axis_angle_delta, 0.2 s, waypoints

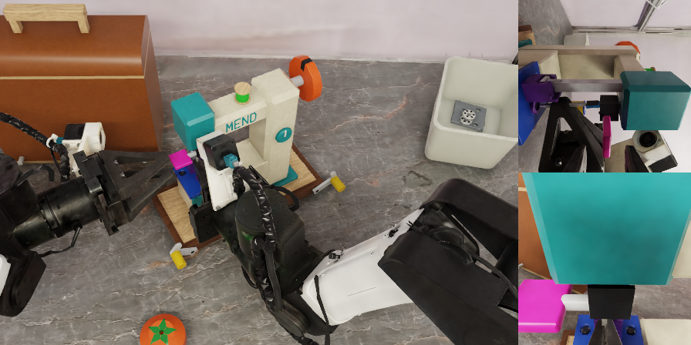R 380 52 128, 85 51 -11, 51 -86 0, 2. L 350 100 169, 50 -87 1, 0 1 100, 27. Camera -29 0 681, 59 -4 -81, -2 -100 4

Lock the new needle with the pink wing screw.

right position: 0.0 -0.3 1.4; rotation: 0.57 -0.81 -0.16 3.2; gripper: 0.0
left position: 0.0 0.0 0.0; rotation: -0.20 -0.98 0.00 0.1; gripper: 2.8
